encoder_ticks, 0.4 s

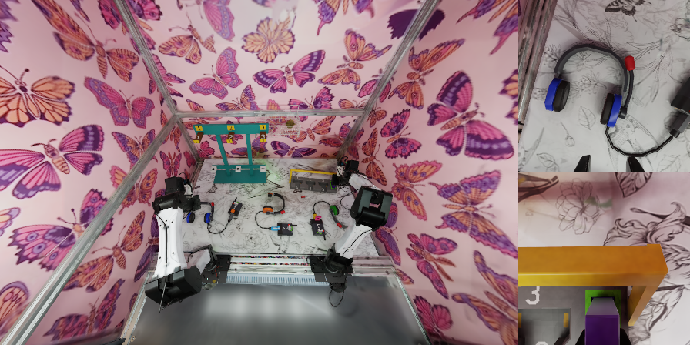R joints -19 113 81 -28 -6 -10, 463 -445 74, 51 -6 -86, -13 -99 -1, 17. L joints 20 61 68 -73 1 4, 217 378 216, 41 11 -91, 27 -96 0, 23. Camera -107 35 872, 63 3 -78, 2 -100 -2
1831,3333,2975,1724,1983,1932,17,2272,2744,2823,1222,2064,2097,23

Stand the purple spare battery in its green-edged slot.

1830,3334,2978,1717,1987,1928,30,2243,2734,2809,1231,2070,2105,64
